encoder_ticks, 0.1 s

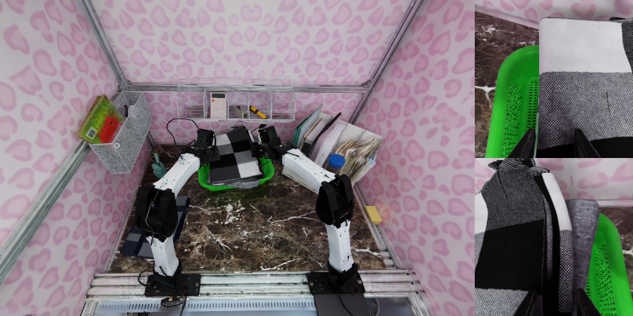R joints 28 122 110 -30 4 23, 526 -32 182, 68 29 -68, 17 -95 -25, 36. L joints -16 107 92 -33 -7 -28, 498 181 178, 66 -7 -75, 16 -96 23, 36. Camera -122 60 882, 65 0 -76, -1 -100 -1
2369,3437,3296,1708,2088,2306,36,1865,3270,3095,1674,1970,1733,36

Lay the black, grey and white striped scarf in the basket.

2369,3436,3295,1714,2089,2309,36,1862,3271,3098,1676,1985,1733,36
